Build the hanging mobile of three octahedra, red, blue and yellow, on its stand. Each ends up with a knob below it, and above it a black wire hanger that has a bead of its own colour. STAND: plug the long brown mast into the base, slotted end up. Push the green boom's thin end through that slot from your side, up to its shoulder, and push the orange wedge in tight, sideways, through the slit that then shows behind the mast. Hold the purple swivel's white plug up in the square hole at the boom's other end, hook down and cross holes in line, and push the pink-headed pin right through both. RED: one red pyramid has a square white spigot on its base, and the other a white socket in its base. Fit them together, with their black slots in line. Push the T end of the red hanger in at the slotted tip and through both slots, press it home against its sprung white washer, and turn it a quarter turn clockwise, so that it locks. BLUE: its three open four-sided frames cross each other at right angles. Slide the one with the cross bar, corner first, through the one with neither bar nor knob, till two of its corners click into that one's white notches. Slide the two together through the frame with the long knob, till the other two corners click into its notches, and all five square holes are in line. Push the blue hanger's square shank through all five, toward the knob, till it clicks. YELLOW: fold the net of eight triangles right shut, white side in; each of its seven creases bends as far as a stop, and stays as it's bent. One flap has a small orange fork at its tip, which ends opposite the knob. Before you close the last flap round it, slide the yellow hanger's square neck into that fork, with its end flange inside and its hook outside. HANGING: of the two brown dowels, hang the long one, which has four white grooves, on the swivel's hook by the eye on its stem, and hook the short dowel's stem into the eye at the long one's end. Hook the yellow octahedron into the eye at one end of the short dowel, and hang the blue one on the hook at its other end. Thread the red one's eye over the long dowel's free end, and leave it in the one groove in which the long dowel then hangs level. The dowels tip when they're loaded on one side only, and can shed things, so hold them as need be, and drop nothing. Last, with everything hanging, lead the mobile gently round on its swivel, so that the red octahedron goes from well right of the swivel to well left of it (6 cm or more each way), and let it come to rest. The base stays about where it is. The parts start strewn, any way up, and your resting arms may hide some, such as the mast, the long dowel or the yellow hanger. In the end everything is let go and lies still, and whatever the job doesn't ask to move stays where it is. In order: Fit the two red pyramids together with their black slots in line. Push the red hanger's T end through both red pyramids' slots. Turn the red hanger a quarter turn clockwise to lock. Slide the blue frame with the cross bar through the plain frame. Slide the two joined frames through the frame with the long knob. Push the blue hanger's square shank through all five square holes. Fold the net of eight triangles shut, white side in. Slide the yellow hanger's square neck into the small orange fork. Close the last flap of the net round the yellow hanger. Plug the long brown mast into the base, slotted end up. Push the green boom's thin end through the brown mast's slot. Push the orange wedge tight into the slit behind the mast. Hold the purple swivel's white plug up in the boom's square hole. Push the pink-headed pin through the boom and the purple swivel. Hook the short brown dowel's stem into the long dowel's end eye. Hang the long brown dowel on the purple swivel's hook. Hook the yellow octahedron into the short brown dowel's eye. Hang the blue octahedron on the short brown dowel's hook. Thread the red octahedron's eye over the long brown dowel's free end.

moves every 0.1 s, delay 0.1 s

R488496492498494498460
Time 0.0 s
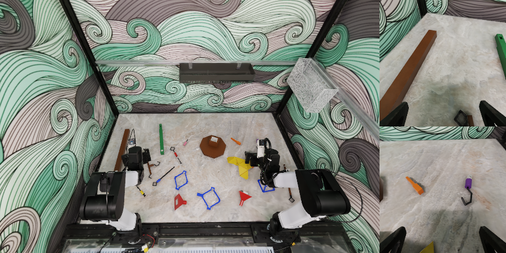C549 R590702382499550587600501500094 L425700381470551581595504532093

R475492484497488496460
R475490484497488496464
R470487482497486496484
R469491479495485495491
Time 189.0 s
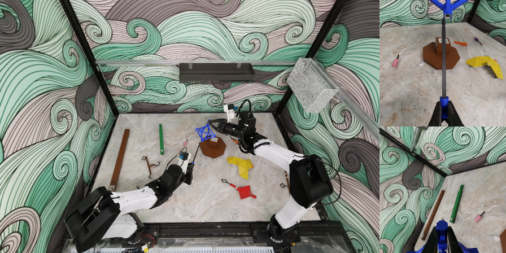C549 R523654395419520556547578541012 L503686355555538574583482447010

L503504500499503501491
L501505500
L501505500
L501505500
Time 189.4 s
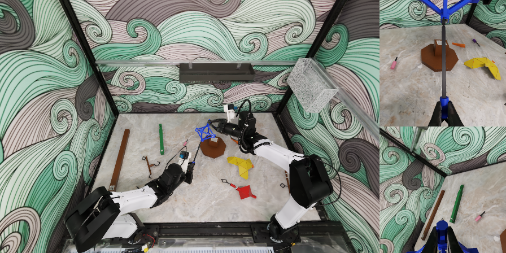C549 R523654395419520556547578541012 L504685355556537574582482446010

L501505500
L500505500
L500505499
L500504499
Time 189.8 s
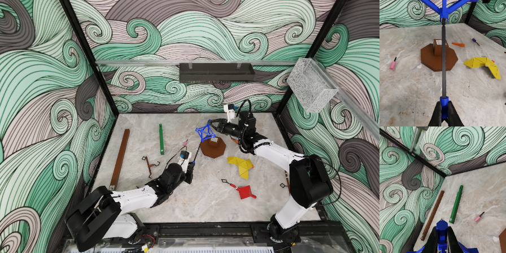C549 R523654396420520556548578541012 L504686356557537573582482445010

L500503499
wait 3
L500500501
L501499502500500499491
L502498504
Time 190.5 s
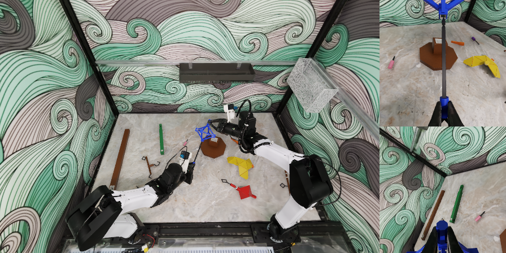C549 R523654395419520556547578541012 L504686355558538572581482445010

L502496506
L503494506
L503494505
L503496503
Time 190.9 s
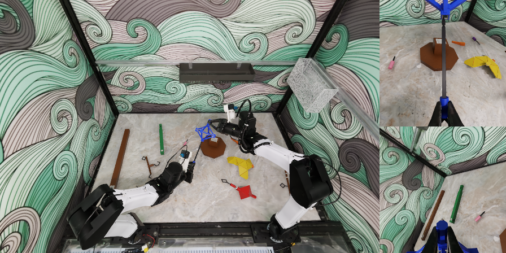C549 R523654396419520556547578540012 L504686356557538572582482445010

L502496503
L502495502
L502496502
L502496502
L501496502
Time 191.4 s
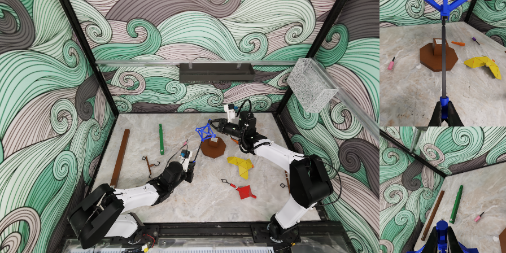C549 R523654396420520556547578540012 L505686357558538572581482445010

hold
hold
hold
L502496505
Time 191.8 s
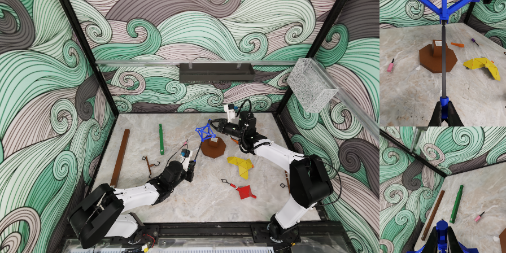C549 R523654396419520556547578540012 L505685357558538572581482444010

L504492509
L507489514
L508488515
L508488515
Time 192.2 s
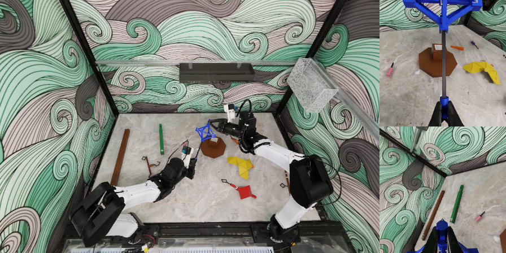C549 R523654396419520556547579540012 L507683360558537572581481444010

L507488515
L507488515
L507488515
L507489515499501500491
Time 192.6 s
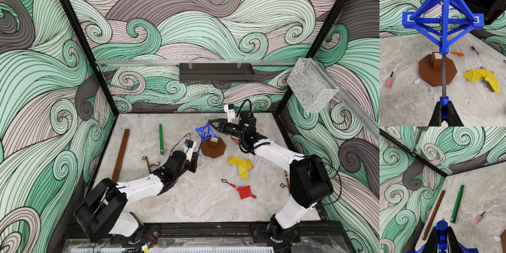C549 R523654396419519556547579540012 L510678366558537572581481444010

L507488515
L507488515
L508488515
L507488515
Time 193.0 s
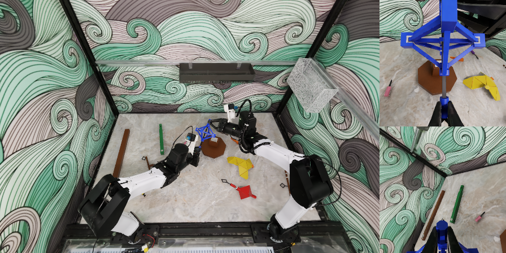C549 R523654396419519556547578541012 L512674371559537572581481444010

L507487515
L506487514
R497501497 L507484515
R494501495500497500490 L505484511501500497491
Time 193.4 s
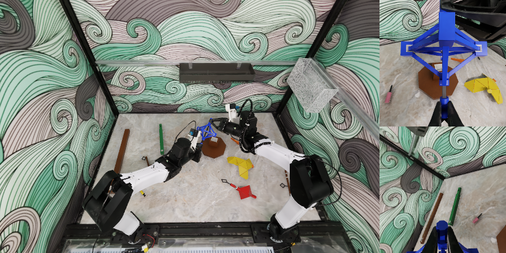C549 R525654397422520559549578539012 L514673374559540570580483443010

R493501494500496500490 L504484509502499496491
R492501493499496501490 L503483508503499495491
R492501493499496501490 L503483508504498495491
R492501493500496501490 L503483508504498495491
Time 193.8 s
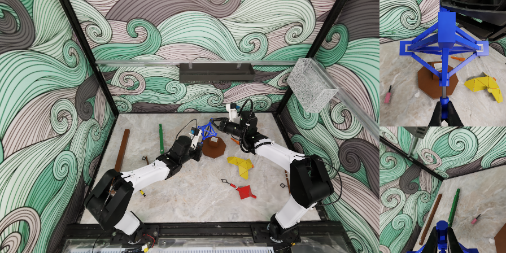C549 R526654398422520560549578539012 L514673375559542569580483442010

R492501493500496501490 L503483508504498495491
R493501494499496501490 L503484507504498495491
R493502493499496500490 L503485507503498495491
R493503493498496500490 L503485507503498495491
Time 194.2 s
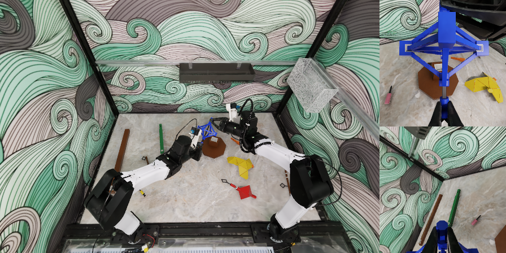C549 R526653398422519560549578540012 L514673375559542569580483442010

R493503493498496500490 L503485506503498495491
R493503493498496500490 L503485506503498495491
R493503493498496500490 L503485506503498495491
R493503493498496500490 L503485506503498495491
R493503493498496500490 L503485507503498495491
R493503493498496500490 L503485506503498494491
R493503493498496500490 L503485506503498495491
R493503493498496500490 L503485506503498495491
R493503493498496500490 L503490507501500496491
R493503494498496500490 L503495507498502497491
R493503493498496500490 L504495506498503497491
R493503493498496501490 L505491509499503495491
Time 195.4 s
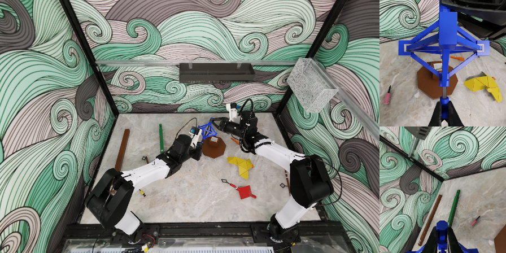C549 R526653398423519560550577540012 L515673376560544567579482441010

R492503493497496501490 L506486512499503493491
R492503492497496502490 L507484513500503492491
R491503491496495502490 L507482514500502492491
R490503490496494502490 L506481512502500492491
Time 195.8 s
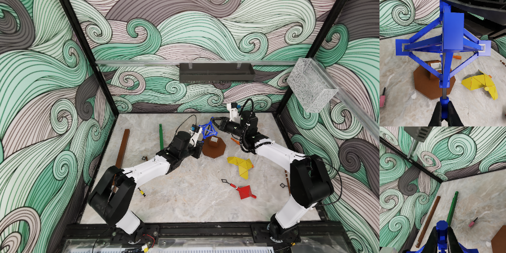C549 R527653399424519562551576540012 L516673377564545562576479438010

R488504489496493502490 L505482510502499493491
R487504488495493502490 L503482509503498493491
R487504488495493502490 L503482509503498493491
R487504488495493502490 L503482509503497493491
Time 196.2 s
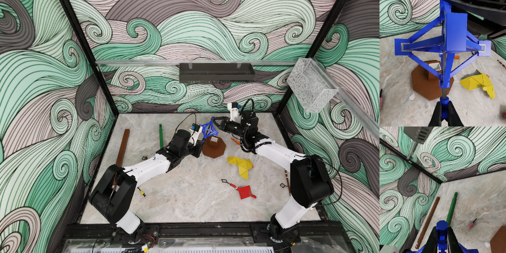C549 R527653399424519563552576540012 L516673378565546560574477437010

R487504488495493502490 L503482509504497494491
R487503488495493502490 L503482509504497494491
R487504488495493502490 L503482509504497494491
R487504488495493502490 L503482509504497494491
R487504488495493502490 L503482509504497494491
R487504488495493502490 L503482509504497494491
R487504488495493502490 L503482509504497494491
R493503493495496502490 L502489506503498496491
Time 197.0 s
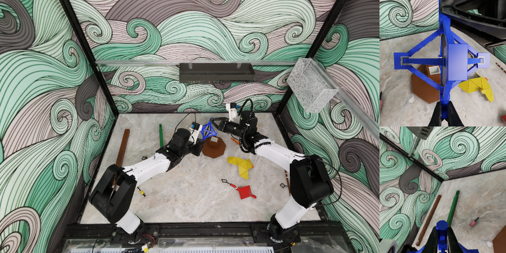C549 R526653398423519561551575542012 L517671379566544561574476438010

R493504493495496502490 L502489505503498496491
R494503493495496502490 L502490505503498496491
R493503493495496502490 L502490505503498496491
R493504493495496502490 L502489506503498496491
R493504493495496502490 L502489506503498496491
R494504493495496502490 L501489506503498496491
R494504493495496502490 L501490506503498496491
R493503493495496502490 L501490506503498496491
R494504493495496502490 L501489506503498496491
R497501496497498501516 L501495503502499498491
R500499500500500500516 L500500500500500500491
R500499500500500500513
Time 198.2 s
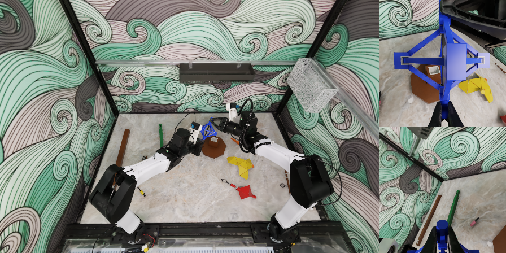C549 R525653398422518560550575543020 L517671379566544561574474438010

R504501503
R504501503
R503501503
R503501502
R503501502
R509500498
R514498494
R519497490
R523497487
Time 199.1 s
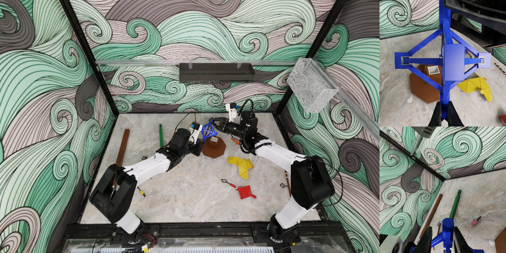C549 R526652396422518560550575543027 L517671378567544560573474437010

R520498490 L495503493500499506491
R516500493 L491507485499499512491
R516499505501505499500 L491514470497503520491
R518500512502508499500 L490520458495506525491
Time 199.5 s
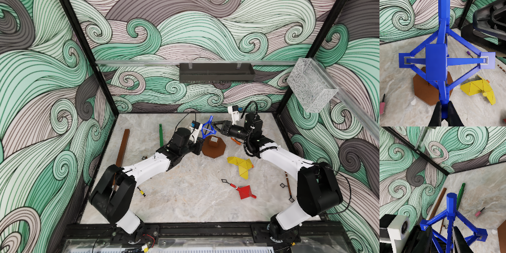C549 R526651389417518553546577545027 L516669379564544563576479438010

R520500514503509497500 L491525451494509529491
R521501515504508495500 L488531449493509531491
R525505512505504490500 L485535449492508533491
R528507509507501485500 L486537446491510534491
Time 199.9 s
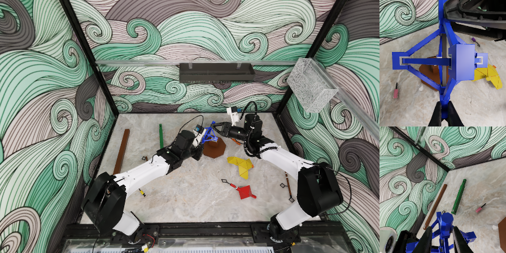C549 R526653387416521550546576545027 L514669371555555563577496437010

R531508508509498481500 L484537445491510535491
R531506508510496479500 L479536448492508535491
R530507505511494478500 L475534449492507535491
R530512503510493476500 L474532450492507535491
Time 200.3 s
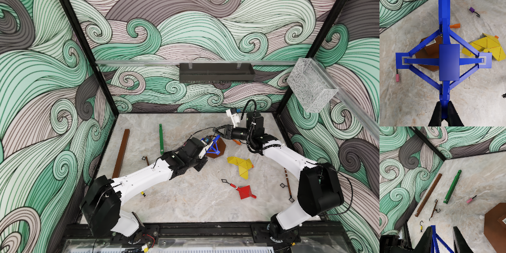C549 R530657385415531542551567554027 L515674358544569558571513430010

R531519501508492475500 L472530451493506535491
R531522501507492475500 L470530451493506536491
R532527502506492474500 L468533451493505537491
R532533501504492473500 L466534452492505538491
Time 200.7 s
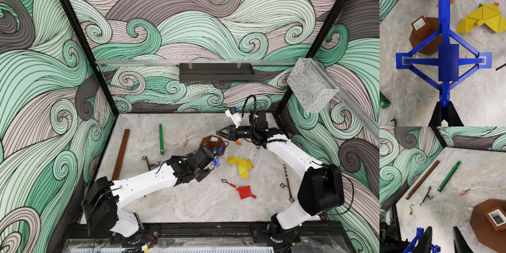C549 R533657381416543533553551568027 L514677347530578555561529426010

R532535500503491472500 L464536453492504539491
R533534500503491472500 L461535454493503540491
R534534499504491471500 L459532454494503540491
R535535498504491471500 L458528455495503540491
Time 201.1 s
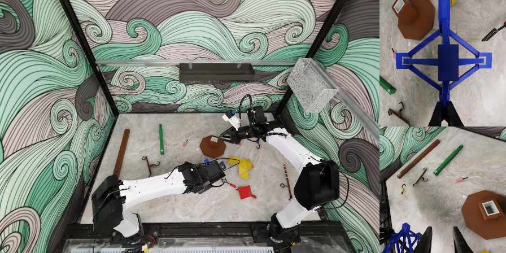C549 R536662377421557522549538579027 L512682336513584552547541422010

R536535497504491470500 L456525456495503541491
R535535497503491470500 L454523457496503541491
R536534497503490469500 L453521460497503541491
R536533496503490469500 L451519462498503541491
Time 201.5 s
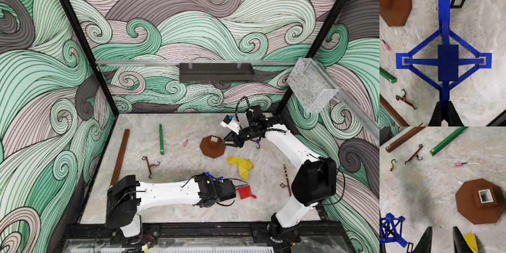C549 R541668374431571515543524587027 L511688324495586550532549419010

R535533495503489469500 L453522471498501536491
R536532495503489469500 L455524480499500531491
R536532496504489469500 L457522488500499525491
R537531496504489469500 L458521492500499522491
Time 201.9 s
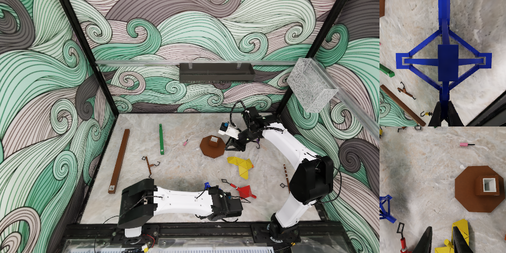C549 R544674370446584509533511594027 L509694316483585550521552417010

R538530496504489468500 L459516494500500521491
R539530495503489468500 L462511494500501520491
R540531493503489468500 L463507494500501520491
R540531493502490469500 L462506494499501520491
